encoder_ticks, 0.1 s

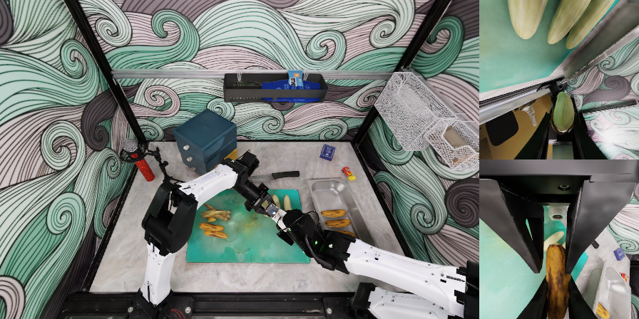R joints 52 71 35 -9 26 -14, 260 -90 121, 75 24 -62, 60 -64 48, 25. L joints -35 120 93 -52 57 -69, 272 -58 135, -38 -75 -54, 58 -65 49, 29. Camera -58 58 799, 65 0 -76, 0 -100 0
2636,2854,2447,1951,2345,1883,25,1652,3408,3110,1458,2693,1266,29

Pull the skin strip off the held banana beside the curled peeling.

2636,2854,2447,1952,2345,1883,24,1652,3392,3108,1465,2690,1256,24
